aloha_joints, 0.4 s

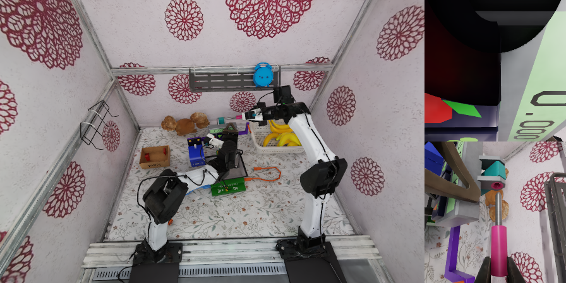R joints 10 118 128 -52 -42 -86, 490 -97 328, 42 76 -50, 69 9 72, 15. L joints -46 111 73 38 -40 -89, 449 -23 277, 99 -13 2, -2 -1 100, 72. Camera -121 67 881, 64 -1 -77, -3 -100 -2
[-0.809, 1.932, 1.276, 0.660, -0.696, -1.553, 0.78, 0.172, 2.060, 2.225, -0.914, -0.739, -1.499, 0.16]

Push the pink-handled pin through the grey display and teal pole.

[-0.808, 1.932, 1.275, 0.663, -0.694, -1.553, 0.33, 0.186, 2.056, 2.220, -0.908, -0.718, -1.488, 0.00]
